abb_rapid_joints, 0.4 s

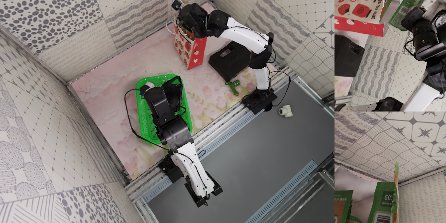R joints 37 121 137 -58 59 -13, 483 -115 364, 82 -44 -36, -5 -69 72, 3. L joints -6 55 87 -63 43 -74, 208 174 420, 54 -76 -36, 32 -21 92, 32. Camera -15 389 1033, 24 -19 -95, -59 -81 1
T_ROB_R: MoveAbsJ [37.3,120.5,136.7,-58.0,58.7,-13.0], vmax, fine, tool0;
T_ROB_R: g_MoveTo 2.5;
T_ROB_L: MoveAbsJ [-6.1,55.1,87.5,-62.5,43.3,-74.3], vmax, fine, tool0;
T_ROB_L: g_MoveTo 31.7;

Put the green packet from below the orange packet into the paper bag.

T_ROB_R: MoveAbsJ [34.8,126.3,139.6,-64.4,54.5,-13.5], vmax, fine, tool0;
T_ROB_R: g_MoveTo 0.0;
T_ROB_L: g_MoveTo 32.0;
